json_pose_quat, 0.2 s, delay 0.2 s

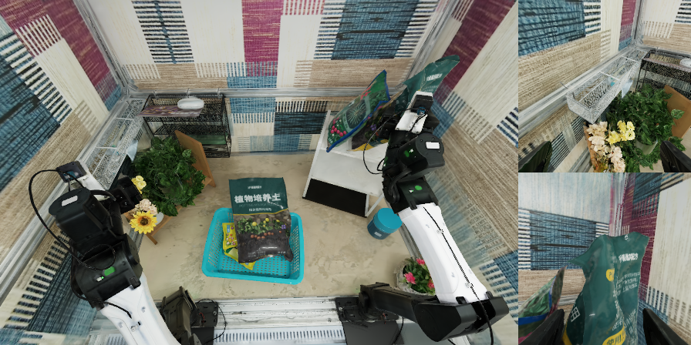R 381 -342 554, 86 -40 31, -45 -89 8, 71. L 210 428 475, 83 52 -21, 53 -85 0, 94. Camera -98 60 895, 63 -1 -78, -3 -100 -1
{"right": {"position": [0.381, -0.342, 0.554], "rotation": [0.209, 0.577, -0.103, 0.783], "gripper": 0.071}, "left": {"position": [0.210, 0.428, 0.475], "rotation": [0.174, -0.748, -0.213, -0.604], "gripper": 0.094}}

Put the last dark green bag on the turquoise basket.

{"right": {"position": [0.403, -0.351, 0.560], "rotation": [0.196, 0.570, -0.099, 0.791], "gripper": 0.029}, "left": {"rotation": [0.174, -0.748, -0.212, -0.604]}}
